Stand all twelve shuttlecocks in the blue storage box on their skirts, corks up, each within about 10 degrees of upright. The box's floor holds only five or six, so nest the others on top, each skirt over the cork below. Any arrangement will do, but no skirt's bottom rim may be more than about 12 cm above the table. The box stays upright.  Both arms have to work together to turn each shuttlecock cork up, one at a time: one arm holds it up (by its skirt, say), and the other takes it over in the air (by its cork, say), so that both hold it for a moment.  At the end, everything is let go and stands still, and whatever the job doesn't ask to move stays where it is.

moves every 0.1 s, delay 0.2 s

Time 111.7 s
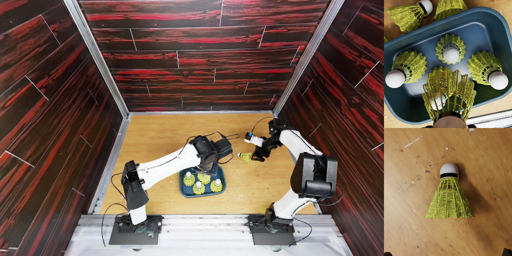C551 R583698360472594517554501584085 L510675324503598518597502476024

R493542522503500499500 L523535538503502494500
R488549517 L516546525502501495500
R485548513499500500500 L509554511501501496500
R487536506498500501500 L500547498499501500500
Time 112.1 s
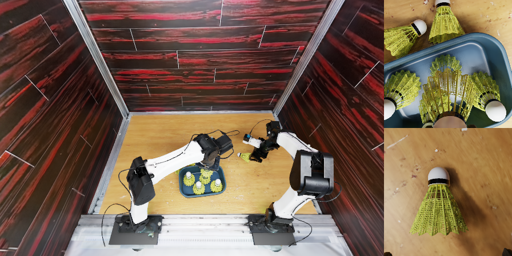C551 R582708364473594519553498585085 L515684334505598521597499477024

R490526502497499501500 L495537494497502502500
R494516501498500501495 L499518497
R495511500498500501495 L500510498
R495509499498500501492 L500506498
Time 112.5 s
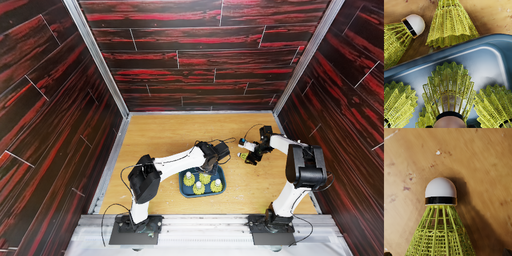C551 R580716364473595518552499585084 L513697333502598519597502477024

R495508499497500501492 L499506497
R495508498497500501492 L498506497
R495508498497500501492 L498506497
R496506499497500501492 L499504497
